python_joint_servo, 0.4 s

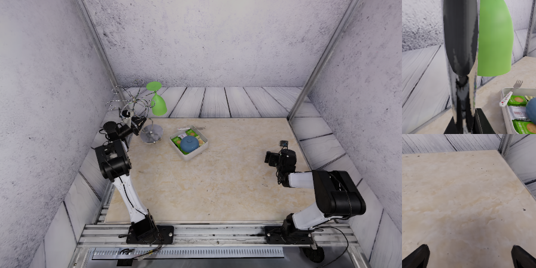R joints -1 90 25 35 11 3, 385 -344 87, 85 -21 -48, -21 -98 6, 86. L joints 28 131 82 59 70 -7, 539 410 211, 73 -68 5, -68 -74 -6, 10. Camera -145 83 882, 65 0 -76, 0 -100 0
right.servo_j([-0.016, 1.566, 0.442, 0.612, 0.186, 0.050])
right.gripper.move(0.086)
left.servo_j([0.485, 2.283, 1.436, 1.027, 1.219, -0.121])
left.gripper.move(0.010)

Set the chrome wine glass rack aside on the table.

left.servo_j([0.496, 2.370, 1.384, 0.991, 1.197, -0.119])
left.gripper.move(0.000)
